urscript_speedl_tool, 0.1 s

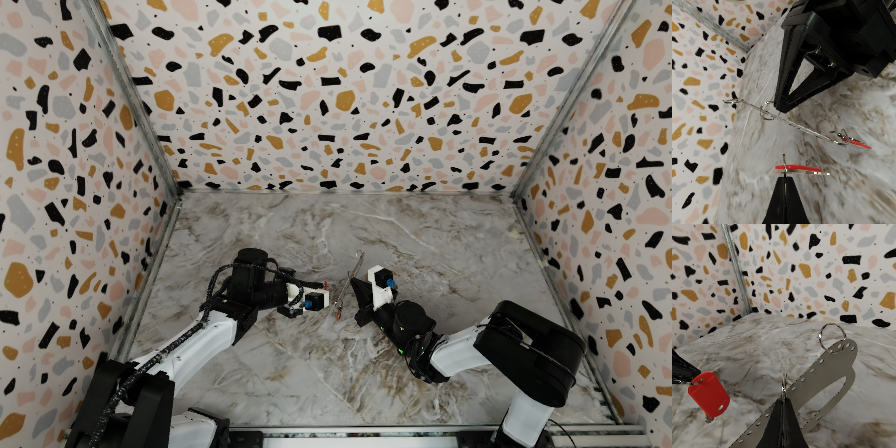R 64 739 436, -59 6 80, 80 15 58, 2. L -24 720 415, 81 42 42, 2 69 -73, 2. Camera 875, 2 77 64, 100 -2 0

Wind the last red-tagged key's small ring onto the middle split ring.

speedl(in_tool([0.005, -0.009, -0.003, 0.00, 0.00, 0.00]), a=5) # right
rq_move(255) # right
speedl(in_tool([0.000, 0.000, 0.000, -0.02, -0.02, 0.01]), a=5) # left
rq_move(255) # left
